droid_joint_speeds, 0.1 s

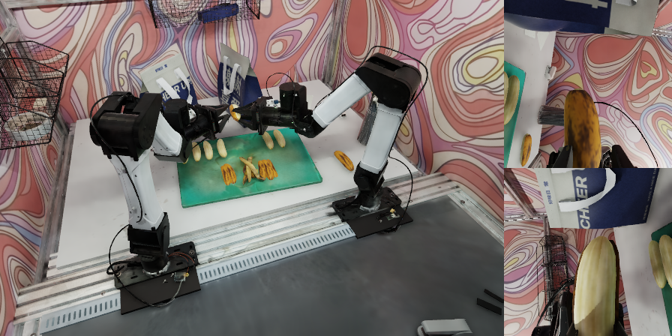R joints 36 89 33 49 -18 92, 327 -12 180, 60 79 -12, -14 -4 -99, 24. L joints -27 97 36 59 34 -97, 347 21 184, 49 -87 -2, 14 5 99, 30. Camera -475 210 709, 70 -23 -67, -32 -95 -1

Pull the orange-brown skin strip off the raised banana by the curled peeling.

[0.00, 0.00, 0.00, 0.00, 0.02, 0.00, 0.75, -0.08, 0.02, 0.07, -0.06, -0.11, -0.02, 0.67]
